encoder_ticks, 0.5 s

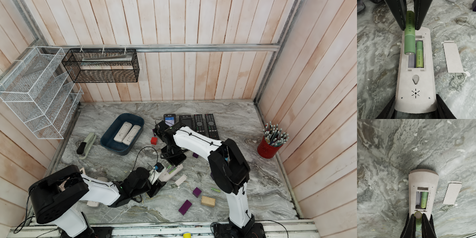R joints 42 113 89 -63 -3 90, 282 -41 71, 0 8 -100, -74 -67 -5, 9. L joints -52 95 24 32 -2 -2, 227 17 13, 50 -60 -63, -77 -64 0, 48. Camera -138 -68 891, 64 -1 -77, -2 -100 -1
2522,3336,3063,1336,2013,3070,9,1453,3126,2321,2412,2024,2021,48

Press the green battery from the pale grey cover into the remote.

2533,3355,3050,1364,2036,3104,2,1453,3126,2321,2412,2024,2021,42
